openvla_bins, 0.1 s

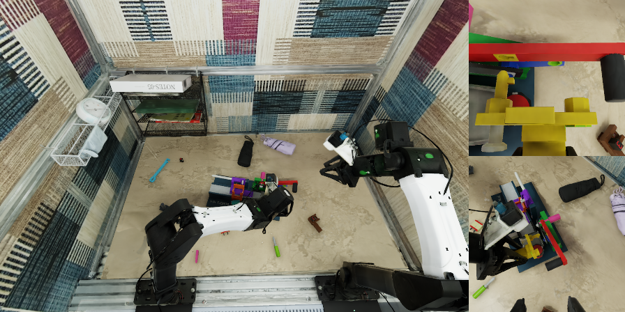R 280 39 657, -59 10 80, 60 -61 52, 32. L 170 175 827, 43 -4 90, 90 -8 -44, 27. Camera 863, -1 -63 -78

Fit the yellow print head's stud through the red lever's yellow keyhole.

128 128 128 128 128 128 93 128 129 131 128 127 129 61
